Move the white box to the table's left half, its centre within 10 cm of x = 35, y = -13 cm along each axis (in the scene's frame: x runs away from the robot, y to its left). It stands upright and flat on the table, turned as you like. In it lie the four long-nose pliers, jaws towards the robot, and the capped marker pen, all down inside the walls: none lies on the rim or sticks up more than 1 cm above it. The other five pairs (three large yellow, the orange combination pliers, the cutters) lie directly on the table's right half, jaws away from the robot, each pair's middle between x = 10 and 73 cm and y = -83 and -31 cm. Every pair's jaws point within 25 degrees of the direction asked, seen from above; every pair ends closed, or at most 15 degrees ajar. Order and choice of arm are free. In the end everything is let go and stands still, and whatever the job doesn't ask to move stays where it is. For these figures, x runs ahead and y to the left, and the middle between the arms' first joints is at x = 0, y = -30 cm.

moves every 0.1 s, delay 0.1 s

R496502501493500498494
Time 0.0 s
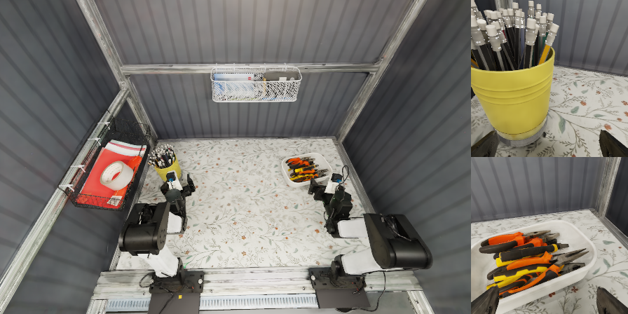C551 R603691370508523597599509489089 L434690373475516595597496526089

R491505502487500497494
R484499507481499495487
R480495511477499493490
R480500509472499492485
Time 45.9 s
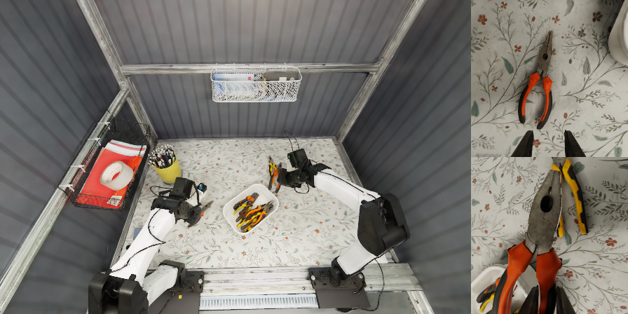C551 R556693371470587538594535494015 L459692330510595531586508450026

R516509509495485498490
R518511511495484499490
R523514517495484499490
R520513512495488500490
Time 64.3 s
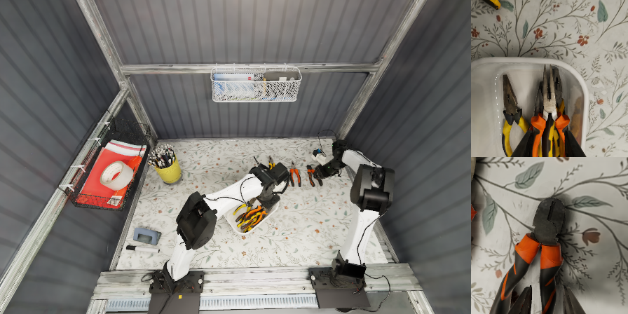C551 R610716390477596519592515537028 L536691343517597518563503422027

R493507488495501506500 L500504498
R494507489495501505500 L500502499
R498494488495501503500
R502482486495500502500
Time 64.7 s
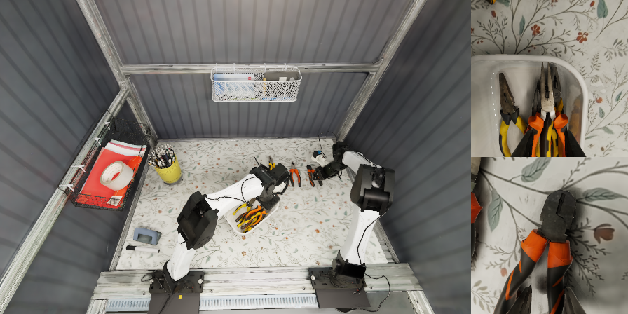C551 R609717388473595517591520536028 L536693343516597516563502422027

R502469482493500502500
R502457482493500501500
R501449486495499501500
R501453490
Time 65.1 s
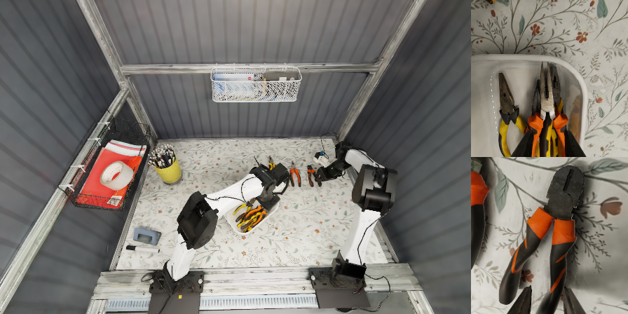C551 R610712383470595508591526532028 L536693343516597516563502422027

R502456496502499499500
R503460501505499498500
R504462506507499497500
R505464509508499497500
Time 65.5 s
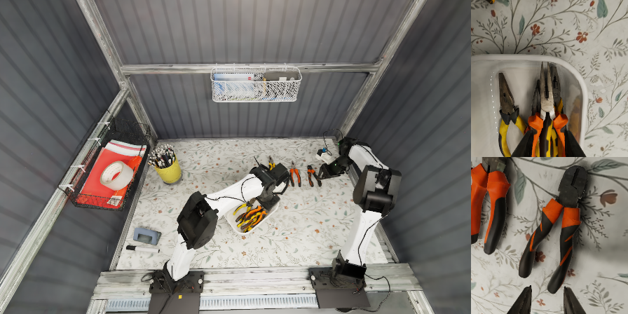C551 R610706382469595506591528531028 L536693343516597516563502422027

R505465509508499497500
R505467508508499497500
R504468508507499497500
R504468507507499497500
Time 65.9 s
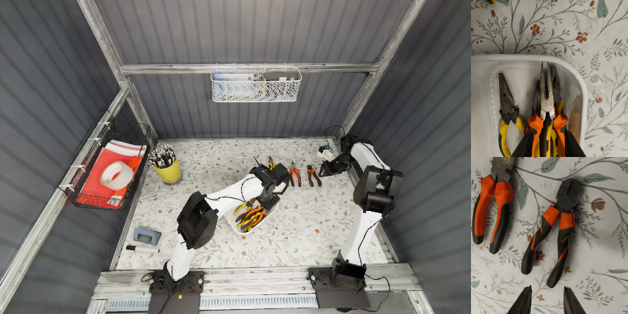C551 R611702383470595508591526532028 L536693343516597516563502422027

R504468508508499497500
R503472507507499497500
R503474505506499497500
R503475505507499497500
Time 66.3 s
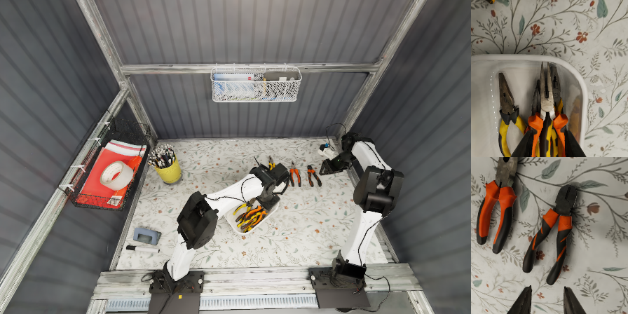C551 R611700385470595510591526532028 L536693343516597516563502422027

R503476505506499497500
R502478504506499497500
R502478504506499497500
R502480504506499497500
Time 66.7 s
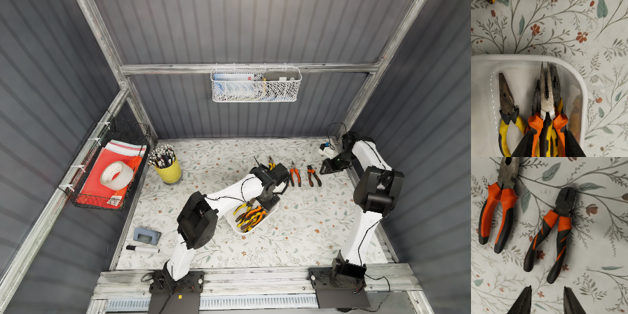C551 R611699385470595511591525533028 L536693343516597516563502422027

R502485503504499498500
R502494502
R501502500
R501505498
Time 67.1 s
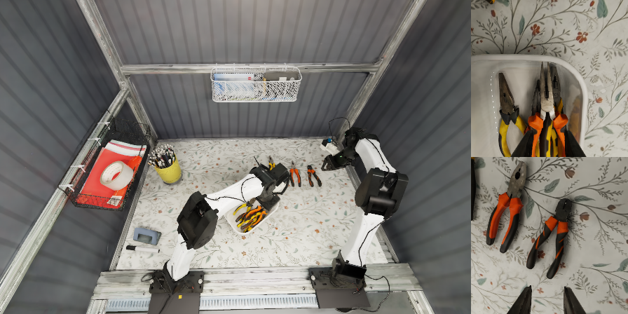C551 R612693386472595516591522535028 L536693343516597516563502422027

R501506499
R501506499
R501505499
R501505499
R500505499
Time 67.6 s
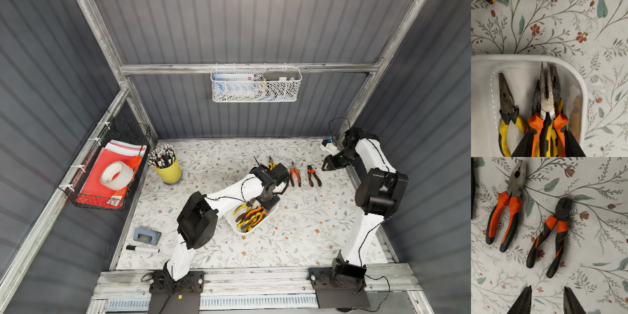C551 R612693386472595516591521535028 L536693343516597516563502422027

R500505499
R500505499
R500505500
R500504500
R500504500
R500503500
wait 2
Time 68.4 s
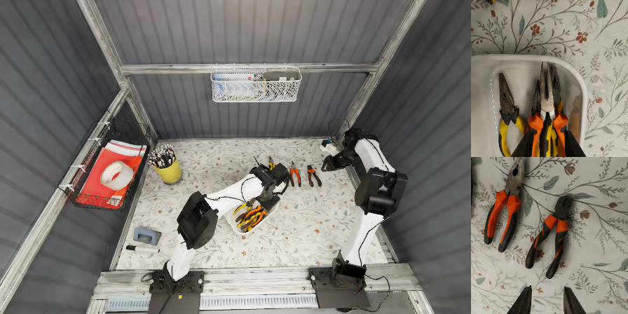C551 R612694386472595515591522535028 L536693343516597516563502422027

hold
L507507507500498500500
L514514514500496500500
L515525515500496500500
L509533510499497501500
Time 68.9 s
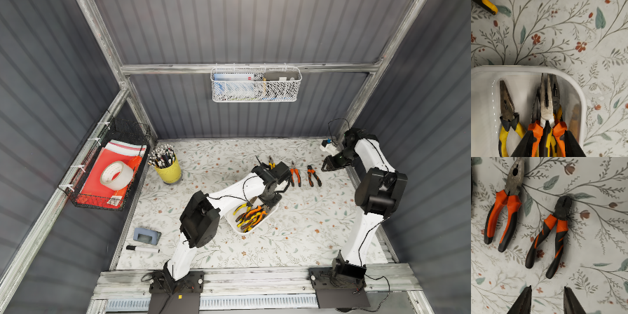C551 R612694386472595515591522535028 L540694346518597517564501423027

L503533505
L501528504
L499523502
L498523501
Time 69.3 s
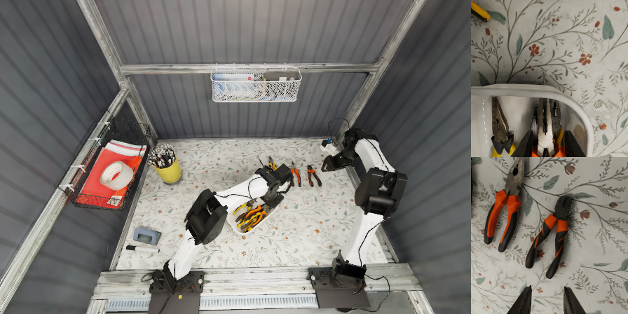C551 R612694386472595514591522535028 L542700348519597518565501424027

L496523500498499502500
L495524499498499503500
L494524499497499503500
L495523499497499503500
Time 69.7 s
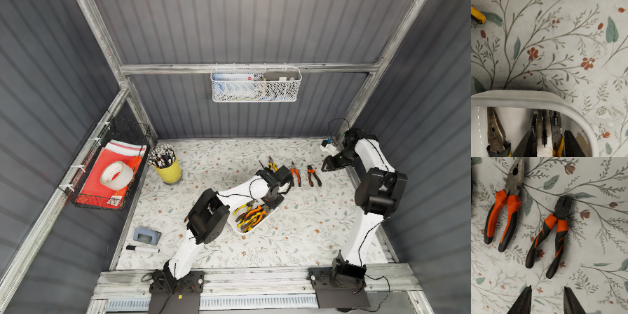C551 R612694386472595514591522535028 L543703348519596518565501424027

L494523499497499503500
L494522498498499503500
L493519498498499504500
L493516498498499503500
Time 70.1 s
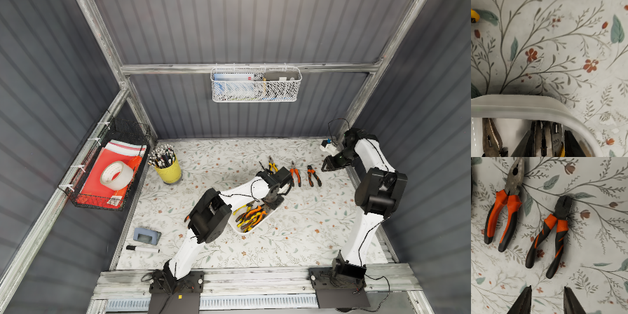C551 R612694386472595514591522535028 L543705349519597518565501424027

L493514498498499503500
L493513498498499503500
L492513497497499503500
L493512498498499503500
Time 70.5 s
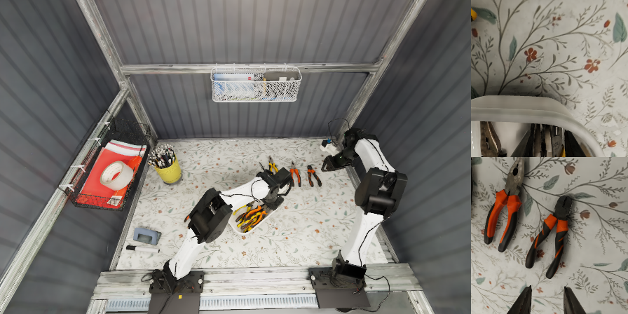C551 R612694386472595515591522535028 L543707348518597517565501424027

L494509499498499502500
L497505500
hold
hold
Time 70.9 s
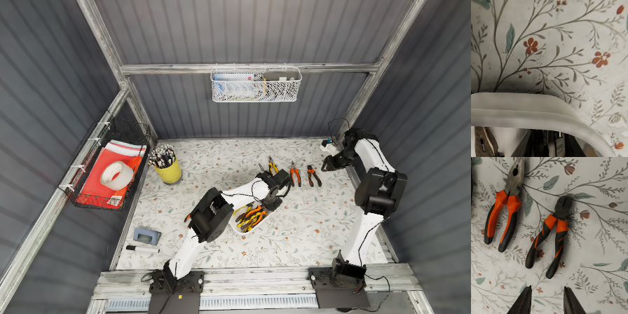C551 R612694386472595515591522535028 L541709348516597516566501425027

hold
hold
L501499500500501500473
L501499500500501500473
L494488494498500503484
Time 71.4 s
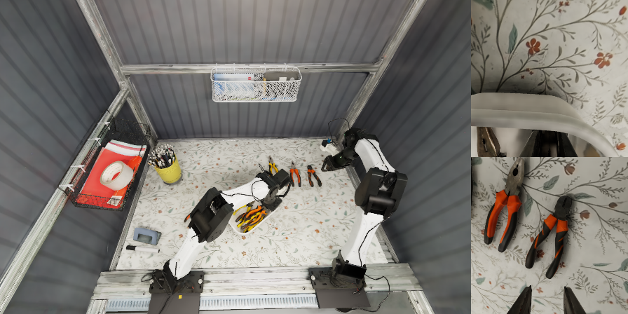C551 R612694386472595515591522535028 L541709348516597516566502425016

L488477490496500506484
L496458496498500502485
L505443503502500498490
L508453505503500496490
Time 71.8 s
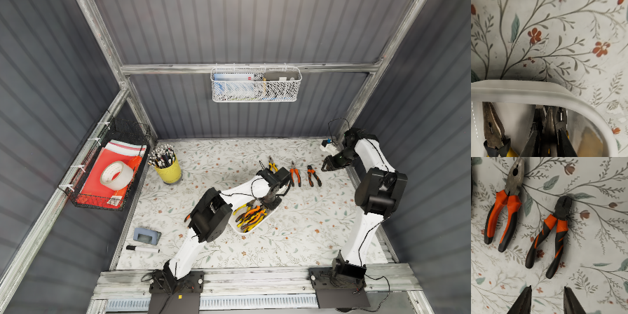C551 R612694386472595515591522535028 L540704347513598514566502425016

L503471501502501498490
L497487496
L496491496
L499490498
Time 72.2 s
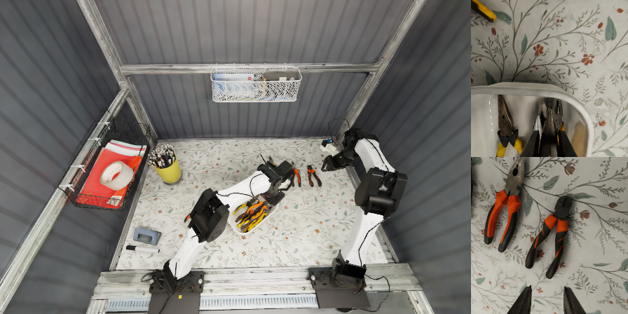C551 R612694386472595515591522535028 L541697349515598515566502425016

L501489499
L501489499
L502489500
L503490501
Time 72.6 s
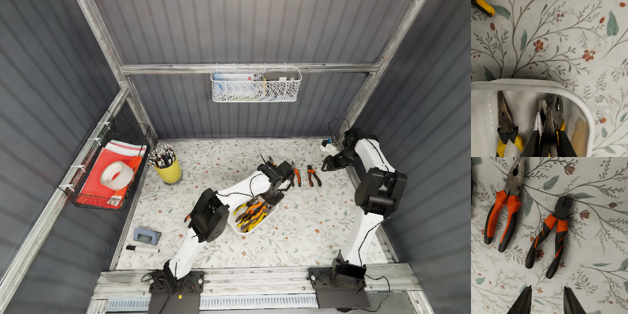C551 R612694386472595515591522535028 L541697348514598514566502425016

L503490501502500497490
L502492500
L502493500
L501494500
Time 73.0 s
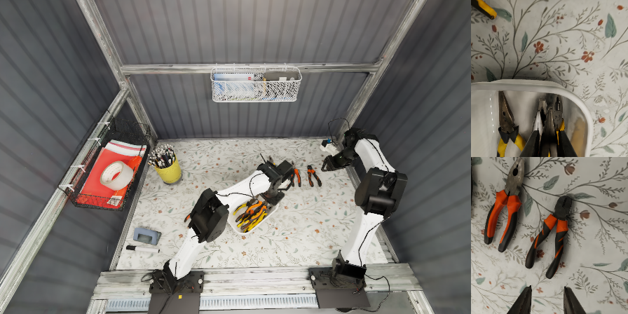C551 R612694386472595515591522535028 L541695348515598515566502425016

L501497500
hold
L499503499
L498504499
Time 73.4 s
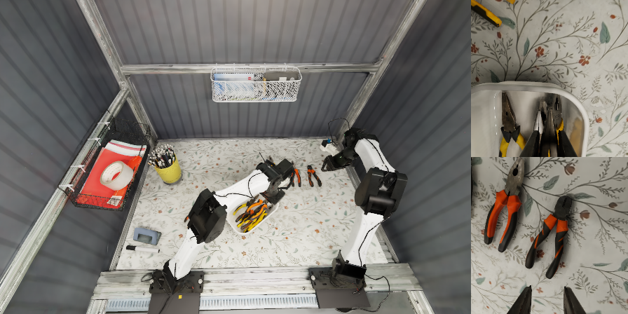C551 R612694386472595515591522535028 L542694349517597517566502425016

L499503499
hold
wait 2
L491503506498503500490
L482505513497505499490
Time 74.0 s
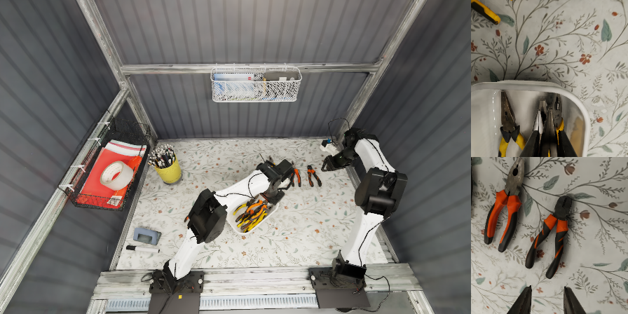C551 R612694386472595515591522535028 L541694348516597516566502424016

L471508521497505499490
L464507528497504498490
L466504528498504497490
L477512523500503496490
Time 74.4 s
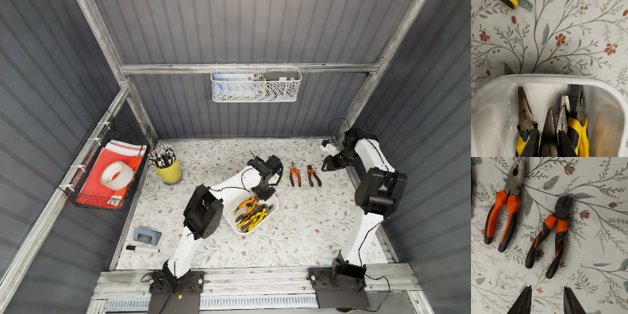C551 R612694386472595515591522535028 L530698356516598512565498424016

L486523518501502496490
L495532510501502497490
L501535506
L503530504500502498490
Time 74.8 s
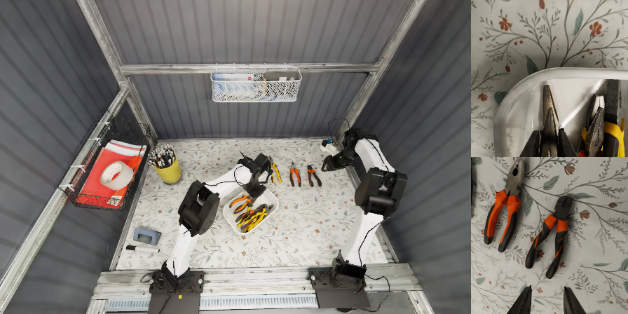C551 R612694386472595515591522535028 L525706359518598512565497424016

L502527502499501500490
L501521502
L498520499497501502490
R492500496499507499500 L497519497496501502514
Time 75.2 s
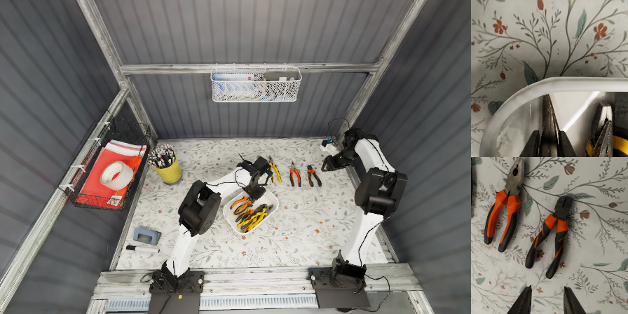C551 R612694386472595515591522535028 L526708360519597513565498424016

R483500491497513498500 L497518497496501502512
R472500484495517497500 L496518497496501503510
R462493481496519496500 L496519497496501503500
R466486485500517496500 L496519496496501503500
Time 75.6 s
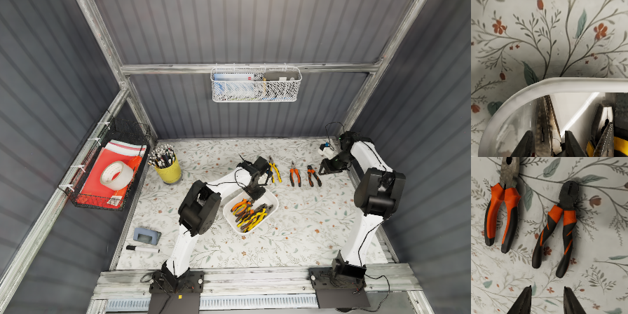C551 R607698382474596510595523523028 L526708360520597513565497424027

R468486485500519495500 L493508493494501504500
R470490484499521495500 L490496490493501505500
R473493485499519495500 L490489490493500505500
R472494484499518496500 L492473494495500503500
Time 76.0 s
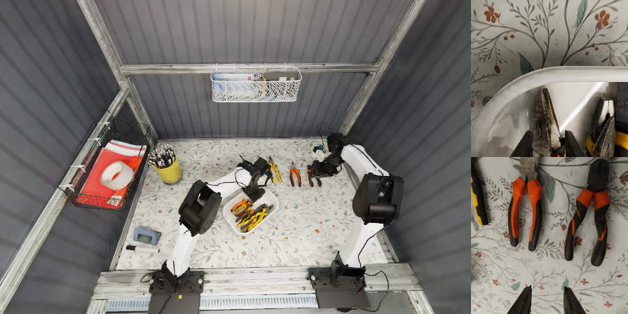C551 R595695376479597509598521507028 L524709358517598510564497423027

R473493485500518496500 L493463496497500502500
R472493483500519496500 L492455496
R480492488501515496500 L492463496
R477493486501516496500 L479470493501500500500
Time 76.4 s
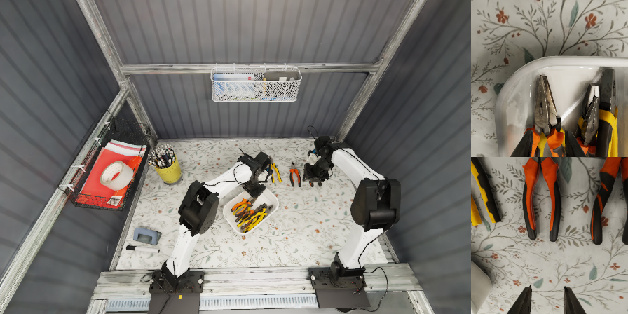C551 R584695370483598508598517490028 L524699358515599508564496423027

R474494484500519495500 L466476490503499499500
R474495481499518495500 L463479490504499498500
R472494482500517496500 L464481491505499498500
R476494482500518496500 L467485491505500498500
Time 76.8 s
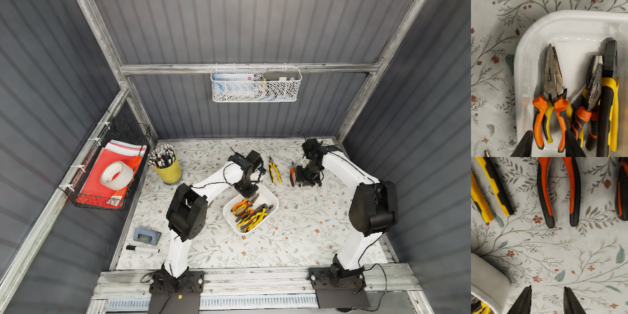C551 R574695365487599507596514476028 L513694354515598509566497425027

R478494480500519495500 L463490487503500500500
R483494483501515495500 L470492490
R483494482500516495500 L469491490
R483495481500518495500 L468491489502501500500
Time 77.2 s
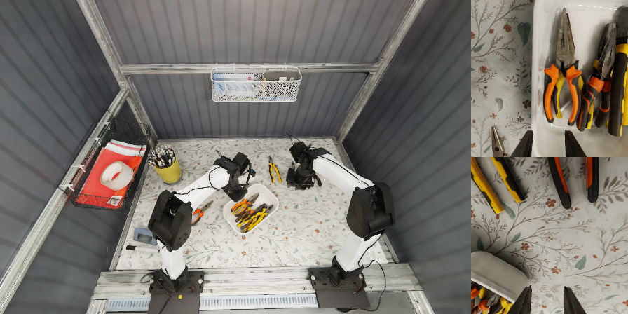C551 R566695361491599506592511463028 L502693349515598509566497425027

R479495479500519494500 L461491485502501501500
R483495482500516495500 L470491489
R484495482501517495500 L469492486501501501500
R484494483501518495500 L467493485501500501500
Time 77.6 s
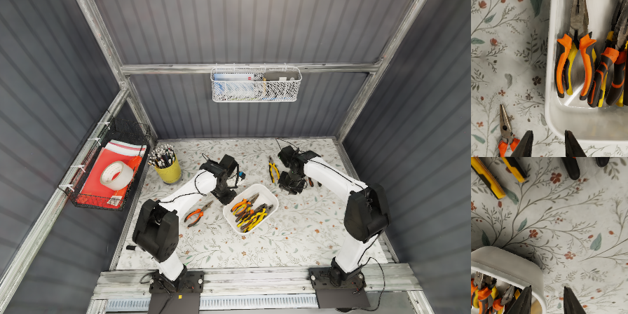C551 R559695356495600505587507452028 L492691345514598511567498426027

R480494481501519494500 L460494481500500502500
R483494484501515495500 L468493485
R482494487502515495500 L469493484500501501500
R483497488501515494500 L468495483499501502500
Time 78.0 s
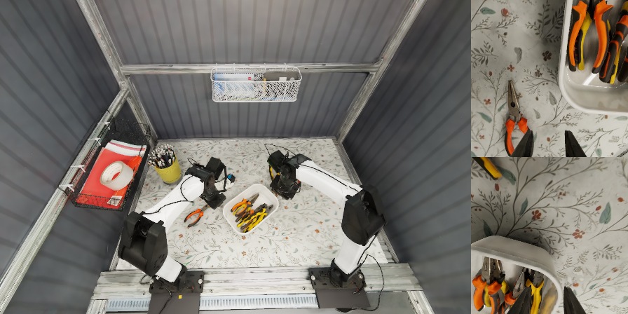C551 R550694350498600504579504439028 L481689341513598512568500427027

R482498487501514493500 L465496481
R483500486500512494500 L469495483499500501500
R493500490501509495500 L481496487
R497499493501508495500 L485498488
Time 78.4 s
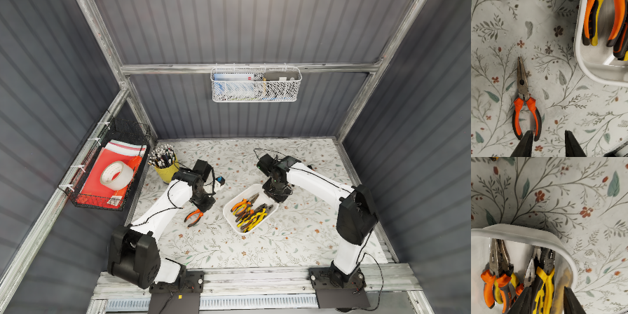C551 R544694347501600503573502432028 L471688337511599512569501428027

R497499495502507495500 L487498490499501500500
R494499494502505495500 L485498490
R494499494502504495500 L487497491500500500500
R496499495501504495500 L490497491
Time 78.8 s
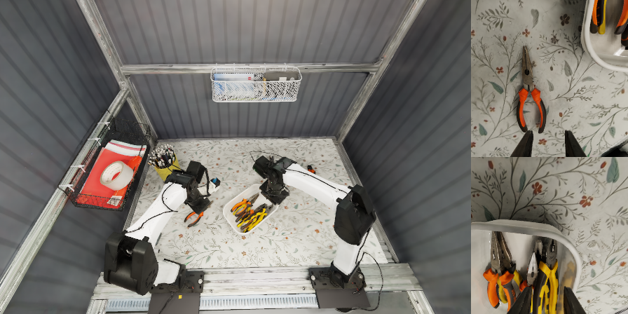C551 R541694345502600503569501427028 L467688336511599513570502428027

R498499496501504495500 L491498491499500500500
R499499496502503495500 L491498491
R499500495502502495500 L491498492
R499500495502502495500 L492498492499499500500
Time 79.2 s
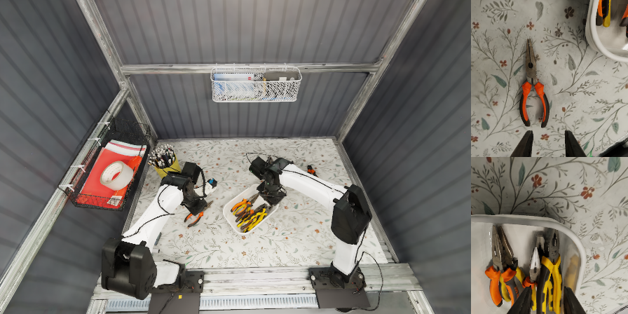C551 R538694344503600503566500425028 L464687334510599514570502429027

R501500497502501496500 L495498493
R503499499502501496500 L497499494
R504499499502500496500 L498499495
R504499499502500496500 L498500495
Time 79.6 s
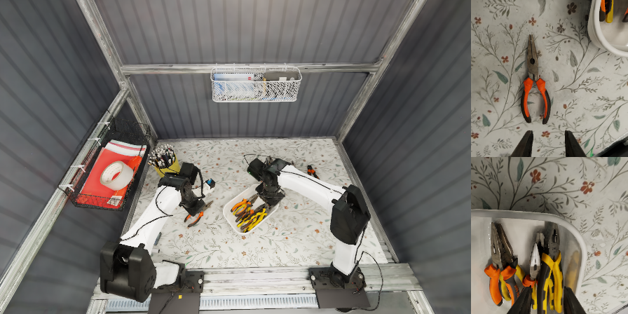C551 R537694343504600503565500424028 L462687334510598514571503429027

R504499499502500496500 L499499495
R504499499501500497500 L499499495
R503499500 L499499496
R502499500 L500499497
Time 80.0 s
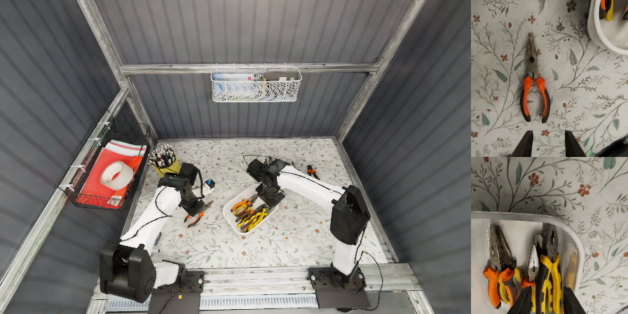C551 R538694343506600504565499424028 L462687333510599513571502429027

L500500498
hold
hold
hold
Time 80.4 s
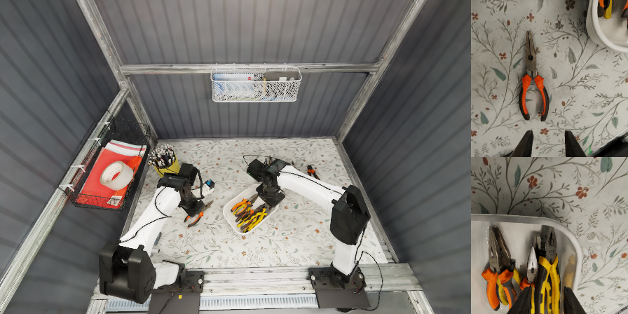C551 R539693343507600504565498424028 L462687332510599513571502429027

hold
R500510505502499501500
R500520511503499503500
R502534512503499503500
R503544510502500502500
R503534510
R501534509
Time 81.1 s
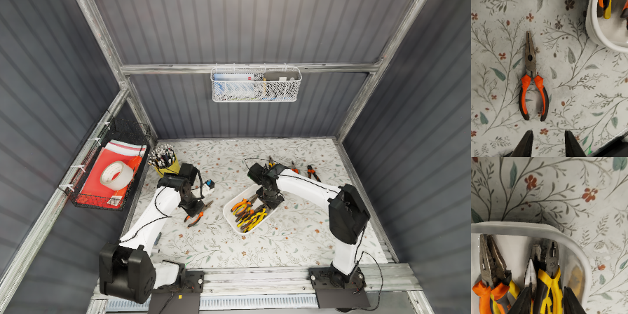C551 R539702344507600505565499424028 L462687332510599513571502429027

R501535509503499502500
R504538506501499501500
R506539504
R506526503500500500500
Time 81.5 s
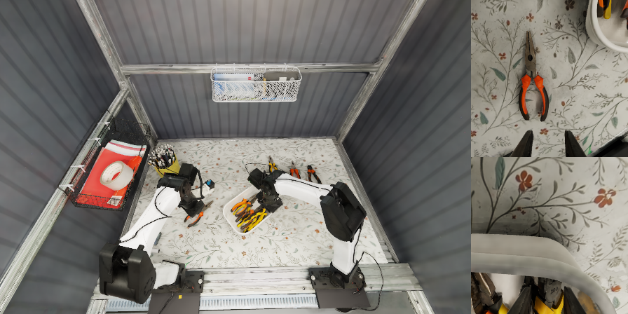C551 R540712344507600505565499424028 L462687332510599513571502429027

R506515501500500500500
R507513500
R507513499
R507511500
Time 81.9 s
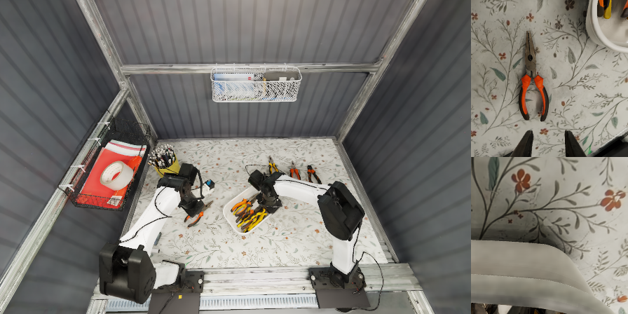C551 R540714345506600506565500424028 L462687332510599513571502429027

R507510500
R507510500499500499472
R507511500498500499472
R507511500498500499480
R507511500498500499480
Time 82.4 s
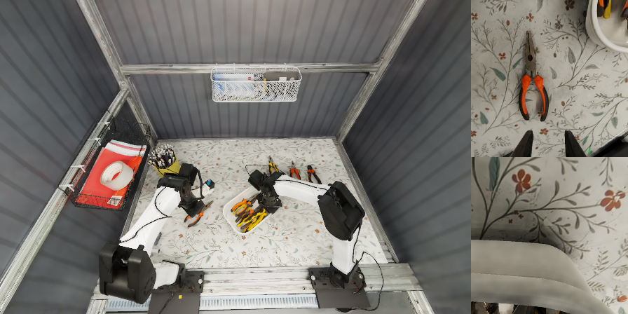C551 R540713345506600506565500424020 L462687332510599513571502429027

R507511500498500499480
R509500496497500498490
R512488493496500496490
R515468490494500495490
R518449486493500493482
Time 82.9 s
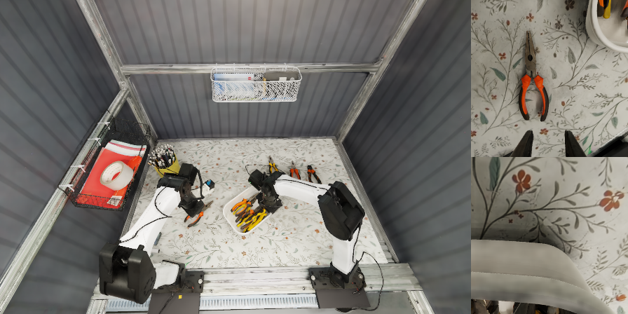C551 R540713345507600505565499424018 L462687332510599513571502429027

R509439495497500498485
R502435503502500502486
R500450503504500504486
R502464500503500503490
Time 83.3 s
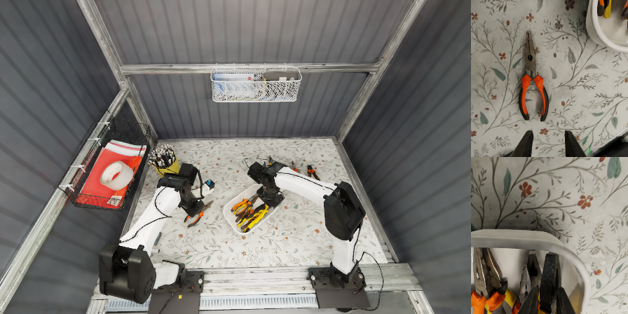C551 R541700345510599502565495424015 L462687332510599513571502429027

R505477496
R504482497
R501482500502500503490
R500482501503500504490
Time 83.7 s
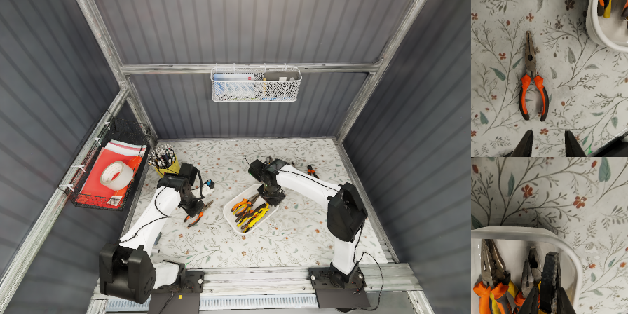C551 R541697345511599502565494424015 L462687332510599513571502429027

R500483502503500504490
R499486501502500503490
R499493501
hold
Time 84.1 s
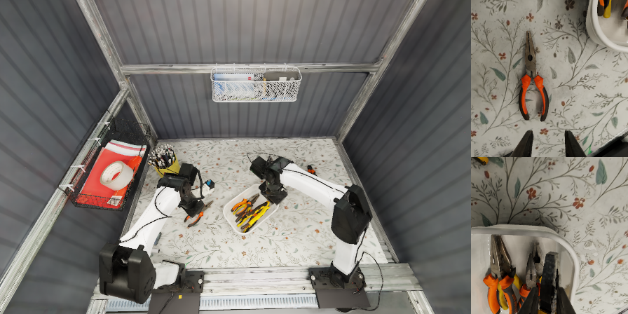C551 R541692345508600505565499424015 L462687332510599513571502429027

R499503499
R499503498
R499503499
R499503499
R499503499
R500503499
